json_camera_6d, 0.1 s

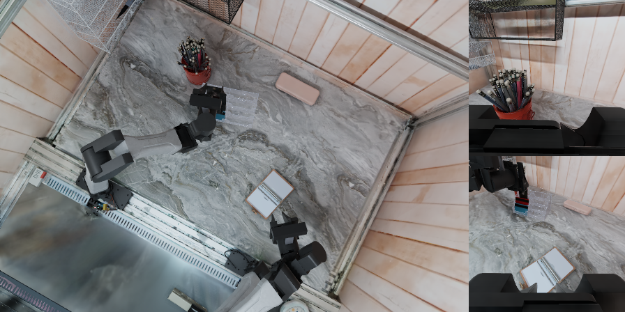R 138 192 1031, -17 -78 60, 98 -18 3, 31. L -68 -229 1092, 17 -96 24, 98 17 -1, 51. Camera 1182, 0 -13 -99
{"right": {"position": [0.138, 0.192, 1.031], "rotation": [-0.082, -0.594, -0.800, 0.983, -0.182, 0.034], "gripper": 0.031}, "left": {"position": [-0.068, -0.229, 1.092], "rotation": [0.028, -0.237, -0.971, 0.985, 0.175, -0.014], "gripper": 0.051}}

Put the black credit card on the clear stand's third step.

{"right": {"position": [0.138, 0.192, 1.031], "rotation": [-0.081, -0.594, -0.801, 0.983, -0.182, 0.036], "gripper": 0.030}, "left": {"position": [-0.067, -0.228, 1.103], "rotation": [0.038, -0.242, -0.970, 0.985, 0.172, -0.004], "gripper": 0.045}}
